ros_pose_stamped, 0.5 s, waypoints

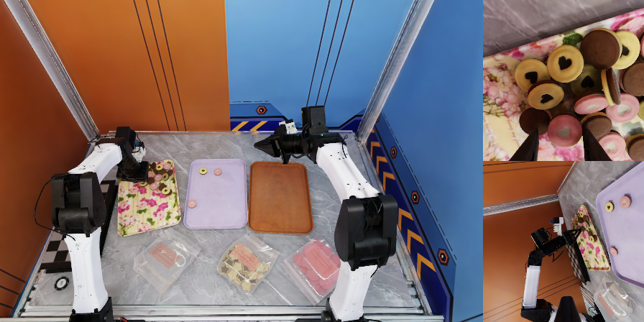R 457 -114 259, 32 87 -38, -23 -32 -92, 0. L 500 319 32, 23 -1 -97, -4 -100 0, 40. Camera -128 -62 881, 64 0 -77, 0 -100 -1
right_pose: {position: {x: 0.4571, y: -0.1137, z: 0.2586}, orientation: {x: -0.809, y: 0.190, z: -0.070, w: 0.552}}
right_gripper: {position: 0.0000}
left_pose: {position: {x: 0.5005, y: 0.3194, z: 0.0322}, orientation: {x: 0.993, y: -0.021, z: 0.116, w: 0.001}}
left_gripper: {position: 0.0405}

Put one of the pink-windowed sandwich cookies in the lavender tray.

right_pose: {position: {x: 0.4571, y: -0.1137, z: 0.2585}, orientation: {x: -0.809, y: 0.190, z: -0.070, w: 0.552}}
left_pose: {position: {x: 0.5018, y: 0.3177, z: 0.0261}, orientation: {x: 0.993, y: -0.021, z: 0.116, w: 0.001}}
left_gripper: {position: 0.0295}
